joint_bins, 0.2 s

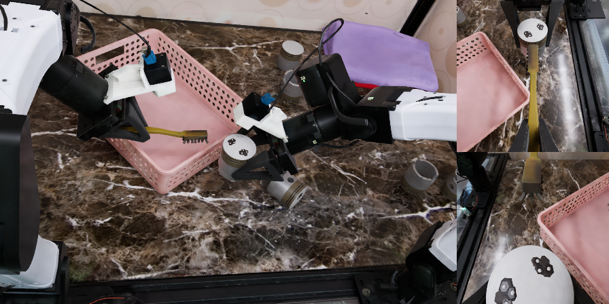R joints 42 81 46 -13 -37 -34, 196 8 133, -2 81 -59, 100 1 -1, 55. L joints -4 72 63 -76 45 84, 195 169 197, 0 -71 -71, -100 0 0, 10. Camera -251 195 703, 61 -23 -76, -13 -97 19

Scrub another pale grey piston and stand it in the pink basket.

128 128 128 128 128 128 41 128 128 128 128 128 128 0
